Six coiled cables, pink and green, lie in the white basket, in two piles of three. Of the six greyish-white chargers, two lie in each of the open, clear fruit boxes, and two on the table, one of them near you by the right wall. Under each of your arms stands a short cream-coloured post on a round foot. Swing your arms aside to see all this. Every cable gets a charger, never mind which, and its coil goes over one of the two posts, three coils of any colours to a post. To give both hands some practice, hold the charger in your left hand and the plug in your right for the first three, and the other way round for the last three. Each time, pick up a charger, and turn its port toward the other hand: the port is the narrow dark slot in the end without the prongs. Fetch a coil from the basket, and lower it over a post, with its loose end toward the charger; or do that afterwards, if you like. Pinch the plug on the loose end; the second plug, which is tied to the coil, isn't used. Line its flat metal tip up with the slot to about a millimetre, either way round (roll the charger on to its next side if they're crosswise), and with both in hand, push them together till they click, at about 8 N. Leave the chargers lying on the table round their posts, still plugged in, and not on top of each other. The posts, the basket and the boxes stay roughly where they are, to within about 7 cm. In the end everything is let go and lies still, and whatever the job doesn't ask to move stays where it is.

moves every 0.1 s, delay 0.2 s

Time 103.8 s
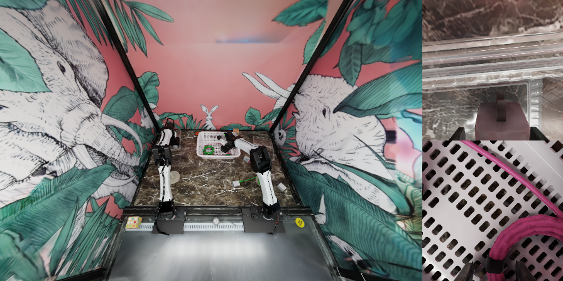C551 R527721403472591531574500568037 L419721416499599517600500507055

hold
R500500500500500500471 L500501500499500500464
R500500500500500500471 L500502500499500500464
R500500500500500500485 L500502500499500500481
R501500499500500500493 L500504498498500500484
R501500499500500500493 L500500498498500500484
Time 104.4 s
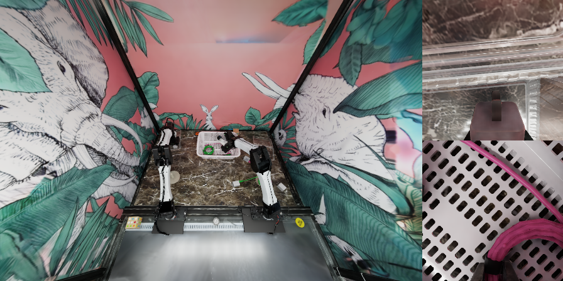C551 R526721403472591531574500568015 L419720416499598518600500507035

R501500499500500500493 L500496498499500500484
R501496499 L500488498501500501490
R501492499 L501483497501500501490
R501476499 L501471497503500501490
R501460499 L501458497505500501490
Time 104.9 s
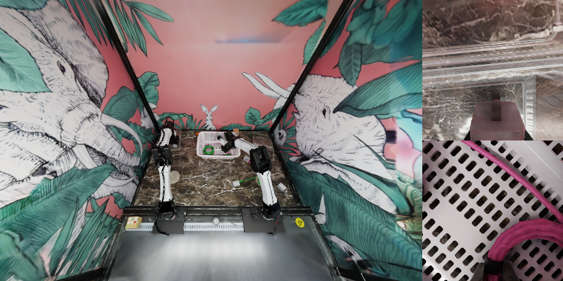C551 R526721403472591531574500568015 L419718416499598518600500507035

R502446498 L502452498506499501490
R502435499 L503453498507498501490
R503430497 L504459497506497501490
R508427492503501501490 L507469492504495501490
R511424488504502501490 L509477488502493500490
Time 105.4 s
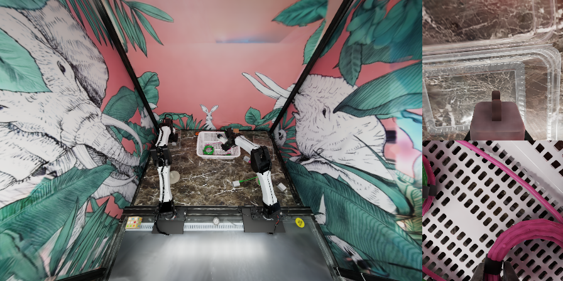C551 R527713402473592527574501568015 L419706416498597523600500507035

R515426484504503501490 L510483485501492500490
R513440489504502501490 L509487492502494501490
R515443488504503501490 L511490491503492501490
R517445485504503501490 L513492489503490501490
R521440481503504501490 L515493484502487500490
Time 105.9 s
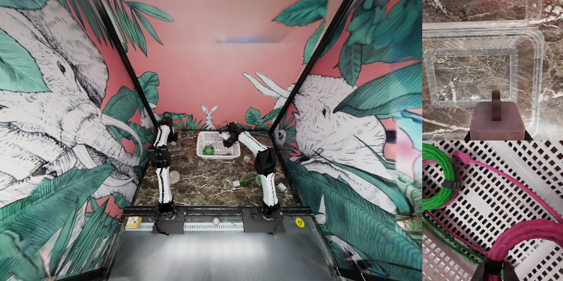C551 R529696398473592528574501567015 L421700411497597522599499514035

R519446485504504501490 L512491491504489501490
R521446484504504501490 L512491492505488501490
R522447483504504501490 L512493489504487501490
R524443479504505501490 L514496483503485501490
R520448484505504501490 L511495489503488501490
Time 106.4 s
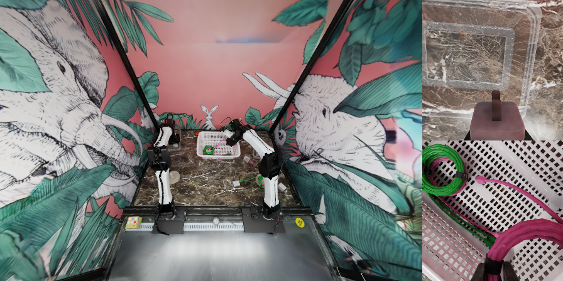C551 R534683391474593528576502565015 L426701402495598520596499528035

R521446482505504501490 L511495488504487501490
R522446481505504501490 L511496487504486501490
R525444477504505501490 L514499481503484501490
R530446471505506501490 L517498480503483501490
R533450466505506501490 L517499480503482501490
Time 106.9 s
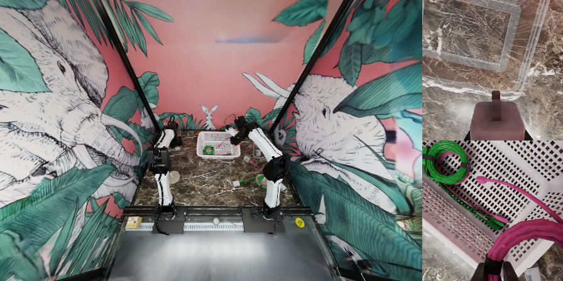C551 R539673385475593528578502562015 L430701395493598518592499540035

R534458464505506500490 L515500480503483501490
R535471462503506500490 L513501480502483501490
R535482462502507499490 L513502480502483501490
R536488461502507499490 L513502479502482501490
R527487473503505500490 L509501485502486501490
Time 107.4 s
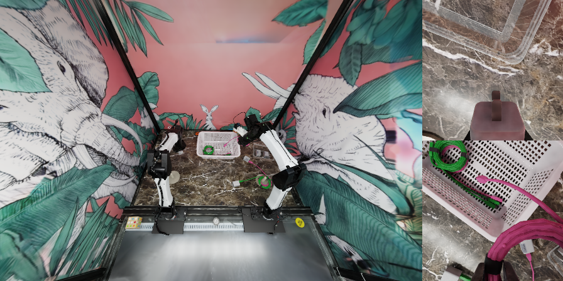C551 R551662371477592532583502556015 L438702386490598516582499557035

R526485474504505500490 L509501484502486501490
R527486473505505501490 L509502483502486502490
R532489465504506500490 L512505477501485502490
R525486474505505501490 L510503482501488502490
R523488475506504501490 L510503482501486502490
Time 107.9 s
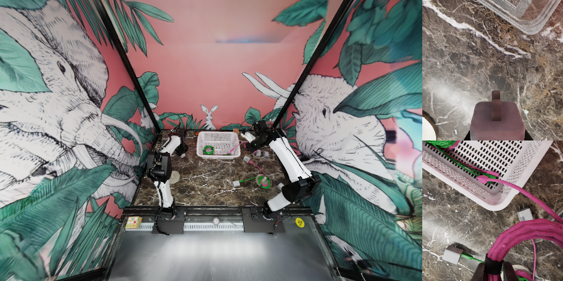C551 R561662359480592532587502550015 L443704378489598513573499569035

R525497473504504500490 L510503480501484502490
R527504469503504500490 L511505476501484502490
R524508472505503500490 L513505474500484501490
R520514476506501501490 L512505474501483501490
R518520480506501501490 L512505474501482502490
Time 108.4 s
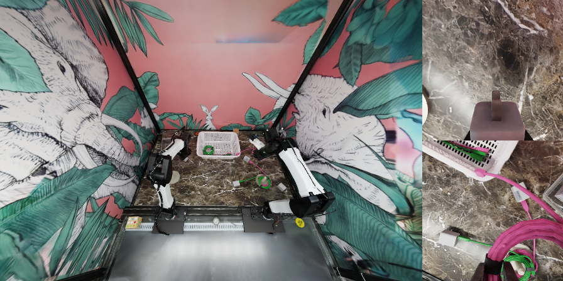C551 R571666347483593533590501543015 L448706371488599511561499579035

R516523485506501501490 L512506473500482502490
R514524488507500501490 L512506474500482502490
R513525490508500501490 L511507473499482502490
R509513496508499501490 L506505479500486502490
R508513496508499501490 L505505479500487502490
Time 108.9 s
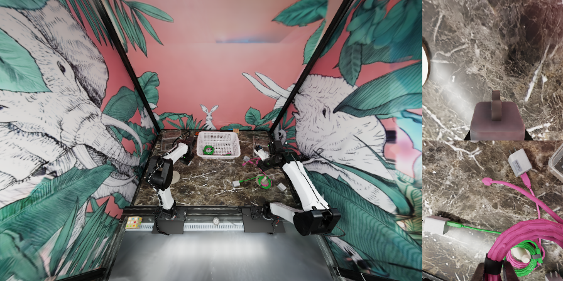C551 R577679339484593532592502539015 L454708363487599508547499588035

R509516496509499501490 L506505477499486502490
R513526490507500500490 L509506474499485502490
R509516493507499500490 L507505479499488502490
R508512497508498500490 L504505479499489502490
R507509499508498500490 L503504481498490502490
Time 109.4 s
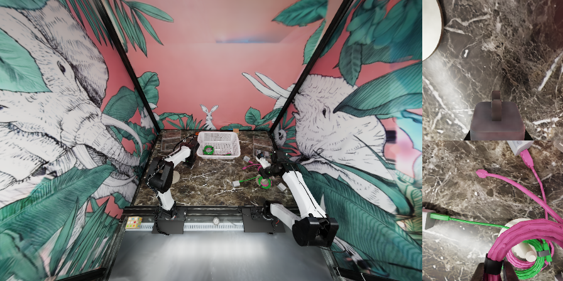C551 R582691333485593533593502536015 L459709357486599507535499594035

R508512496507499500490 L503505480498491502490
R507509497506499500490 L504505481498492502490
R505506499506498500490 L502505481498493502490
R504502501506498500490 L501503484498494502490
R503501501506498500490 L500503486498495502490
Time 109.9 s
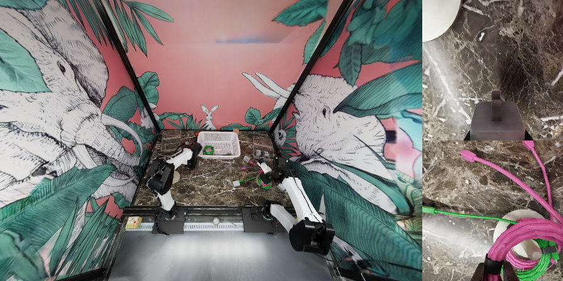C551 R585699330486593535594501534015 L461710353486599505525498597035

R503500500506498500490 L500503486498495502490
R503500500506498500490 L499504485497496502490
R503500499505498500490 L500504484497496502490
R502501500505498500490 L500504484497496502490
R501499500505498501490 L499503485497497502490
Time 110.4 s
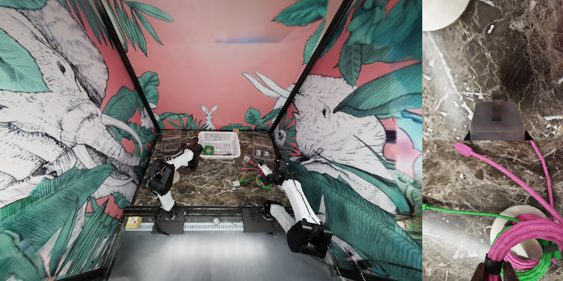C551 R587701328486592536594501534015 L462710351486599505521498598035

R500497502505498501490 L498503487497498502490
R500494503505498500490 L497502488497498502490
R499494504505498500490 L497502488497499502490
R499494503504498500490 L497502488497499502490
R499494503504498500490 L497502489497500502490
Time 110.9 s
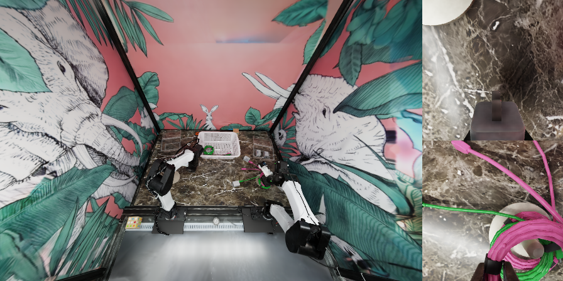C551 R587702328486592536594501534015 L463711350485599504519498598035

R499495502504499500490 L497501492
R500497502 L498501495
L499500498
hold
hold
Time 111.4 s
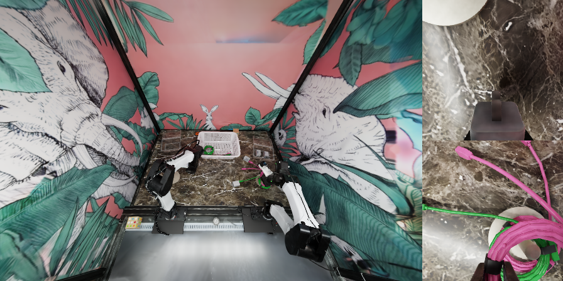C551 R587701328486591540594499535015 L462711348484599502518501598035

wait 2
R500503500 L508501503
R501505501 L516502505501502500490
R501509502 L529503509500504500490
R501513503 L538505514500506500490
R501514504 L540508516500506500490
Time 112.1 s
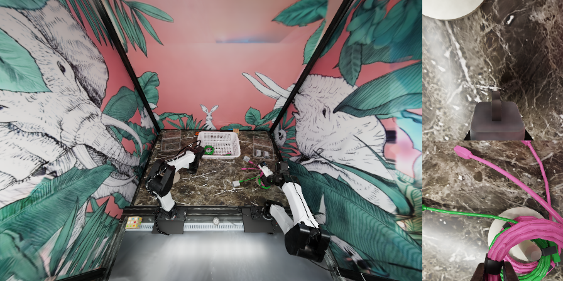C551 R587702328486591540594499535015 L466710347485599503521500598035

R501516504 L538511514499505500490
R501516505 L534512512499504501490
R501514505 L530512511499503501490
R501511505 L524511508
R501507505 L515514506499501501490
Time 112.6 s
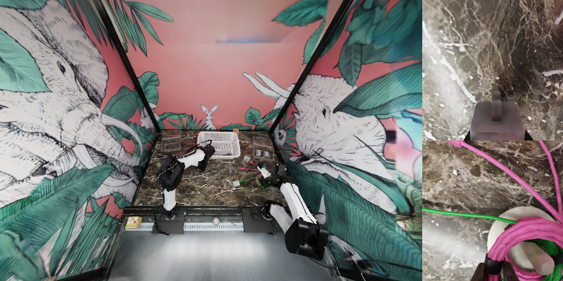C551 R587710328485591539594500535015 L483713352485599505530499595035

R501505505 L510516505
R500505504 L507517505
R500504503 L508517506499500500490
R500504502 L509517507
R500502501 L508513507
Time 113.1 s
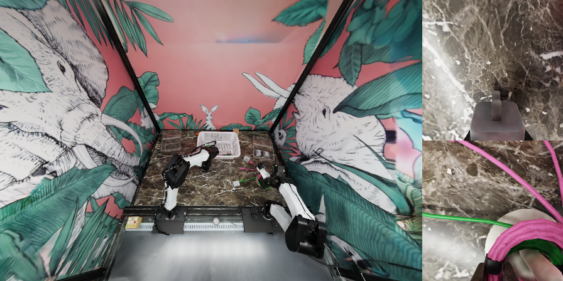C551 R587712329486590540594499535015 L485716352484599504531501595035

L508513507
L507514507
L506516506
L505515505
L504513504
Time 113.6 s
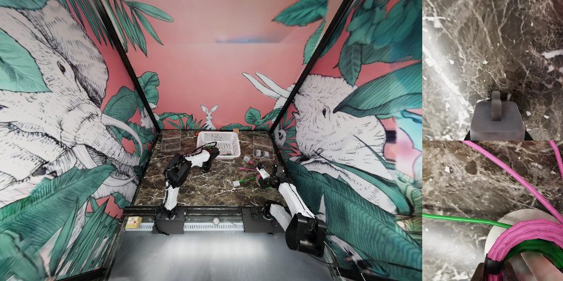C551 R587713329486591540594499535015 L486718353485599505531500595035

L503512503
L503512502
L503512502
L502512502
L502509502
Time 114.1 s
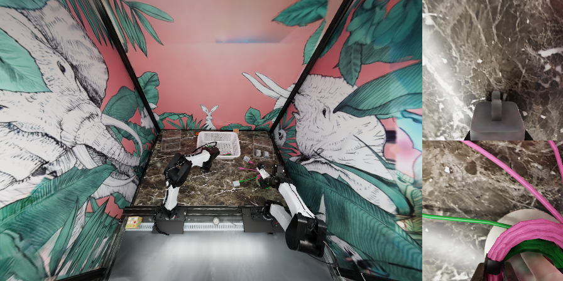C551 R587713329486591540594499535015 L486719353485599505531500595035

L502504502
L502501502
L502501502
L502501502
L502501501
L502501501
L502501501
L502501501
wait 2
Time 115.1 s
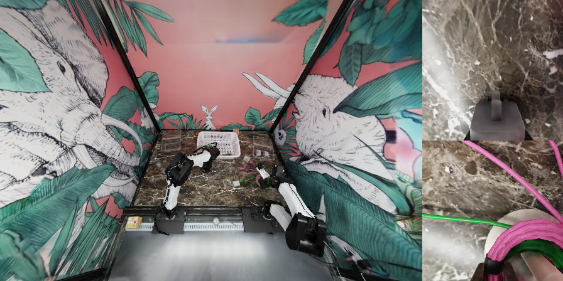C551 R587714329486591540594499535015 L487721354484599504531501595035

hold
hold
R500500500500500500514 L500500499500501500532
R500500500500500500511 L500500500500501500532
R500500500500500500508 L499499499500501500523
L497498498
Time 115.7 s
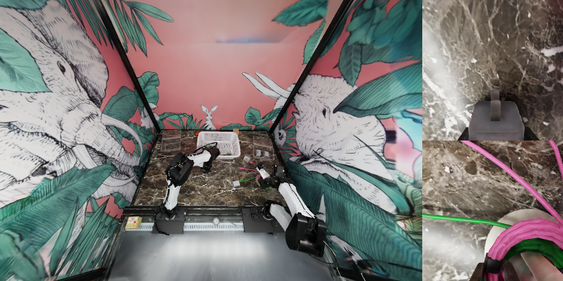C551 R587713329486591540594499535026 L488722354486599505531500595065

R500494500 L497489498
R500488500 L496481498
R497480502500497501500 L497465498
R494472506501494501500 L497450499
R488475512503488503512 L497447498
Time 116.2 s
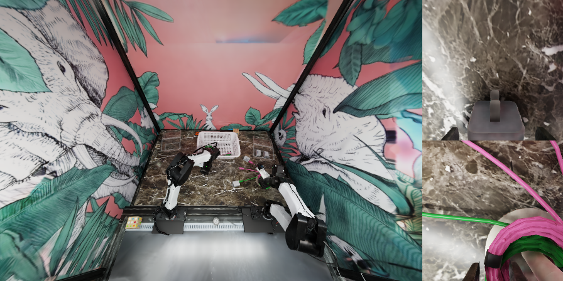C551 R587711330485591540593500536026 L488719354485599503531501595065

R482483514503483504512 L495450496
R475493516503478506507 L493465493496522503500
R473498519503475506500 L493478492493544505500
R472498525507474506500 L494486493491562505500
R472498529510473506500 L495487495490572505500
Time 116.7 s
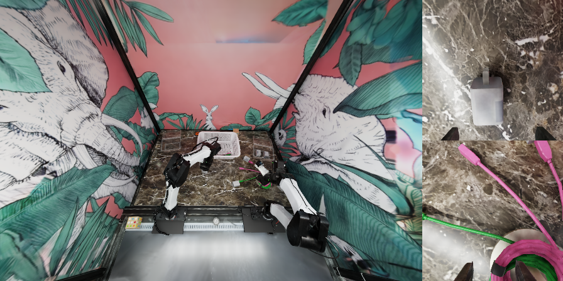C551 R581709334471589535584505555037 L488708355485599504551504586065

R472497531512473507500 L496488496490577504500
R472499532512473507500 L497488497490579504500
R472500532512473507500 L497488498490580504500
R471500531512473508500 L497488498490581504500
R471500531512472508500 L497488498490581504500
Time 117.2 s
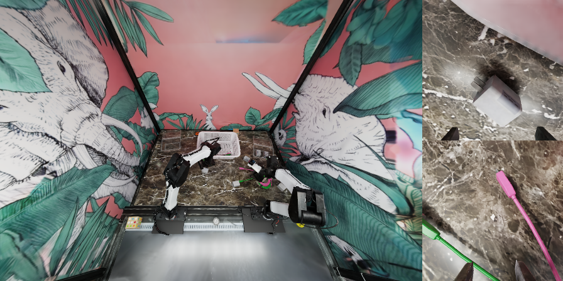C551 R571713344454584529562507578037 L488708354485599503598515513065

R471501529511472508500 L498488498490581504500
R472503526510474508500 L498488498490581504500
R474506522509476507500 L498488499490581503500
R480511515507482506500 L498488499490581503500
R485515510506487505500 L498488500490581503500
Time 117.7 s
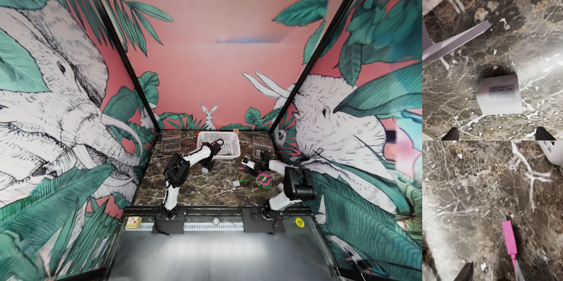C551 R563718354440578519535503594037 L488708353484599502566512425065

R490514506504492504500 L499488500490581503500
R493511504503495503500 L499488500490581503500
R494505502502496502500 L499488501490581503500
R494502500500497502500 L499488501490581503500
R494501497499498502500 L499488501490581502500
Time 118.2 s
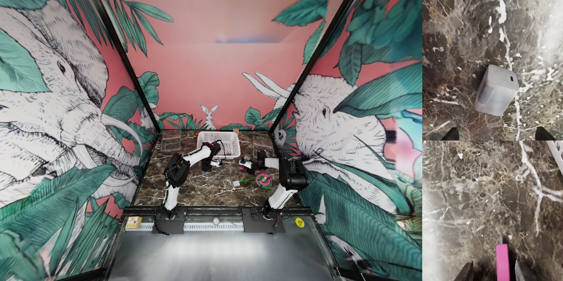C551 R561723356437576519528499596037 L487708353484599501486499401065

R495501496498498502500 L499488501490581502500
R495501496498498502500 L499489501493558499500
R495501495497499502500 L499489501495535496500
R496501496497499502500 L499491501495514491500
R497500497 L499492500493502486500
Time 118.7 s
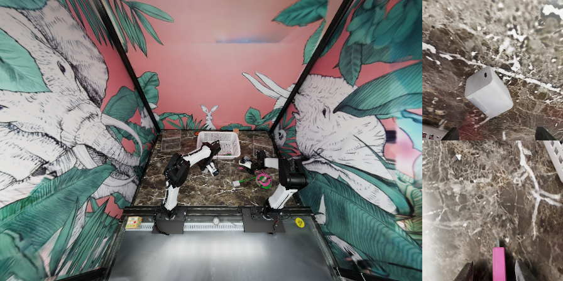C551 R560723356437575518526498596037 L487708353484599501419488443065

L499494500491494481500
L501495499490491478500
L503495496489490477500
L506494495489489476500
L507493495489489475500
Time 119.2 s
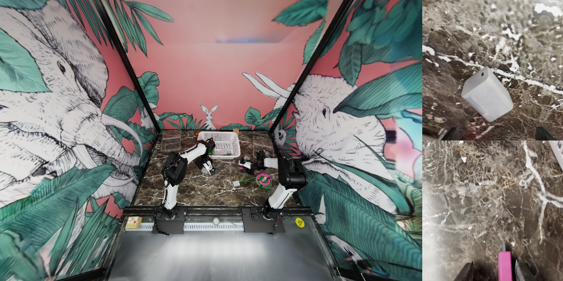C551 R560723356435574517526500597037 L484710354503599487422494437065

L507493495489489475500
L508493496489488475500
L508493497489488475500
L508494498489488475500
L506497499489487475500
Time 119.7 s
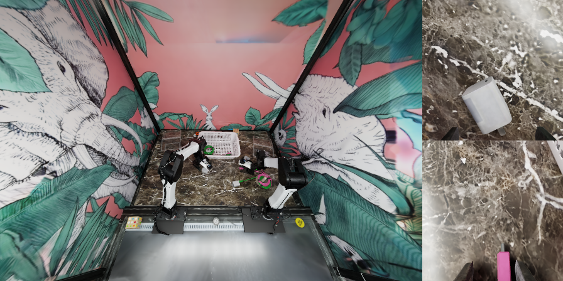C551 R559723356435574517526500597037 L484711353530592475433501426065

L506501499488487475500
L507505499487487475500
L508509499487488475500
L508510498487488475500
L508509499488488475500
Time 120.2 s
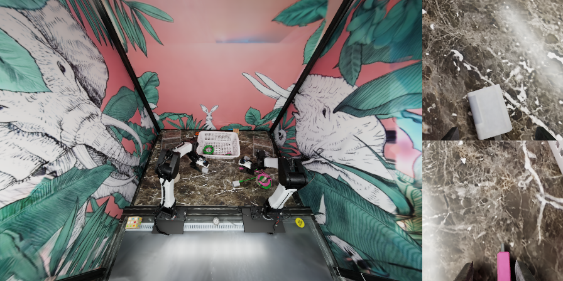C551 R559723356435574517526500597037 L483714354553579470447503415065

L507506500490489477500
L507502501492491480500
L507500502494492482500
L506499501494492483500
L505500500494492484500
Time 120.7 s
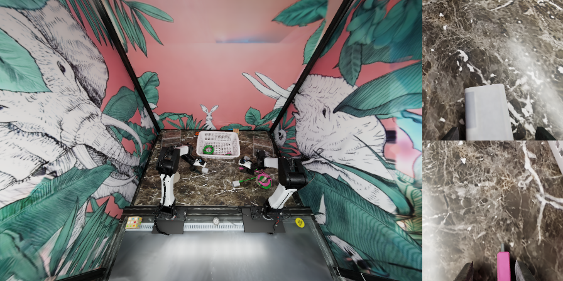C551 R559723356435574517526500597037 L484720353572562469459501409065

L503500500494493486500
L503499501495494487500
L503498501495494488500
L503496500496495490500
L503495499497497492500
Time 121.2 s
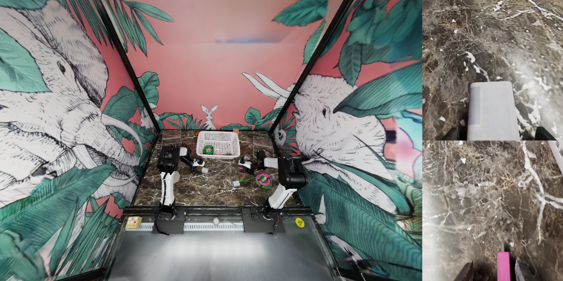C551 R559723356435574517526500597037 L484722354581551470466499406065

L503494499498498494500
L502494499499498494500
L502494499499498495500
L502495499499498495500
L501496499499498496500
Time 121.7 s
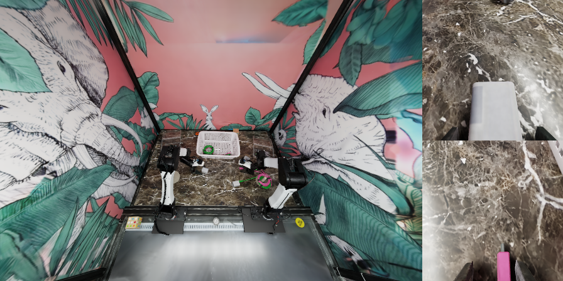C551 R559723356435574517526500597037 L485722354582549471467499406065

L500497500499499497500
L500498500
hold
hold
hold
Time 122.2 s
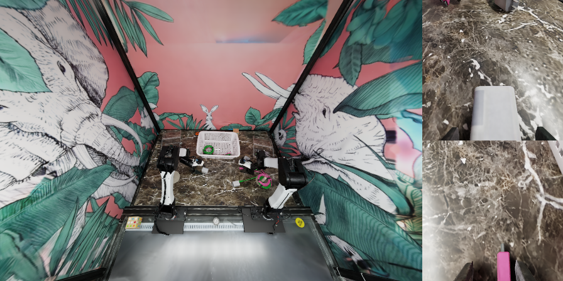C551 R559723356435574517526500597037 L485721354585545472469500405065

hold
R503500502500500499500 L502500499
R505500504500500498500 L504499500
R507500505 L505498501
R507501503 L504498502
R506502500 L504498502
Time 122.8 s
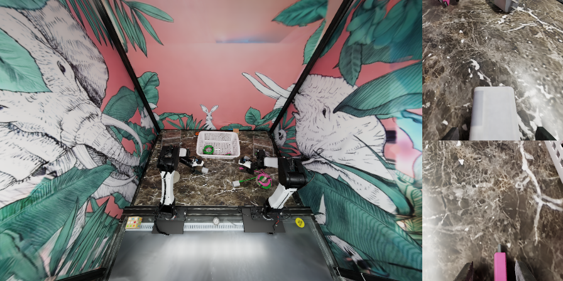C551 R560722358435574517525500597037 L485721353585545472469499405065

R506503498 L504498502
R506502499 L504498502
R506502499 L504498502
R505502499 L504498502
R503502500 L503498502
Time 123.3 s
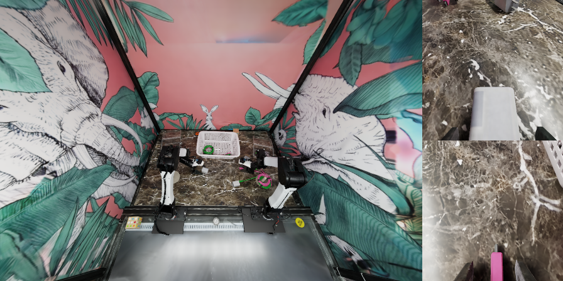C551 R560722357436575517525500597037 L485721353585545472469499405065

R502501500 L502498503
L501498504
L500498503
L500499502
hold
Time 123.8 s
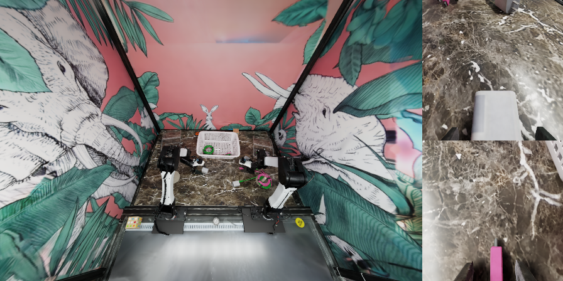C551 R561723357437576516525500597037 L486721354585545472469499405065

hold
R499500500500500499462 L500499500501500500460
R499501500500500499462 L500499500501500500460
R499500500500500500484 L500499500501500500472
R500500500500500500492 L500499499500500500484
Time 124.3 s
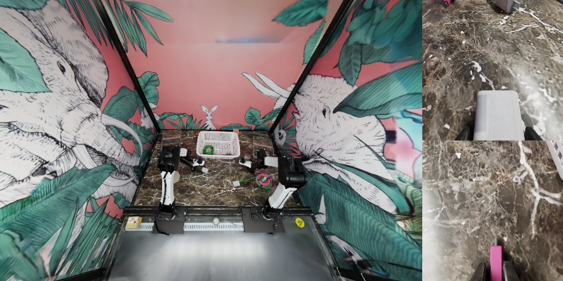C551 R561723357437576517525500597008 L486721354585545472469499405035

R500500500500500500492 L500499499500500500485
R499500500500500500492 L500499499500500500485
R499496499499499500492 L500494499
R499492497498499501492 L500489499
R500485491494499504492 L505476498498499501490
R500479484489498506492 L510464496497498501490
